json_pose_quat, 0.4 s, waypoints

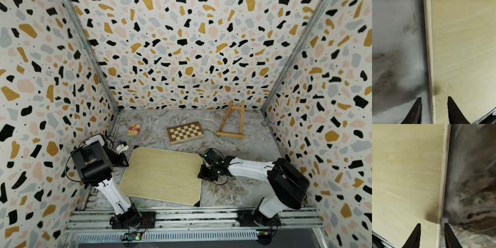R 203 -37 27, 8 42 -90, -13 -90 -43, 30. L 277 408 27, -4 -42 -91, -16 -89 42, 31. Camera -117 75 888, 63 -3 -77, -2 -100 2
{"right": {"position": [0.203, -0.037, 0.027], "rotation": [0.217, -0.973, 0.071, -0.026], "gripper": 0.030}, "left": {"position": [0.277, 0.408, 0.027], "rotation": [0.215, 0.973, -0.081, -0.004], "gripper": 0.031}}

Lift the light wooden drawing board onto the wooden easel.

{"right": {"position": [0.199, -0.043, 0.017], "rotation": [0.212, -0.974, 0.077, -0.016]}, "left": {"position": [0.273, 0.405, 0.018], "rotation": [0.219, 0.972, -0.076, -0.022], "gripper": 0.030}}
